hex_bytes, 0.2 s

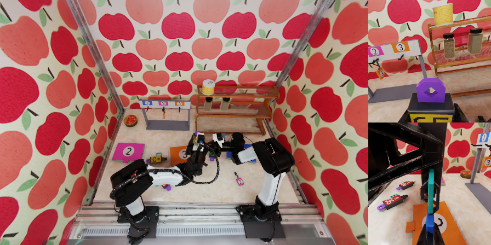R 112 745 444, -100 2 4, 4 2 100, 7. L 65 660 444, 7 4 100, 99 14 -8, 44. Camera 889, 0 77 64, 100 0 0

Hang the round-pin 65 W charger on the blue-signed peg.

7D380D7F381C7F77DDFFF800800800800800800FFF
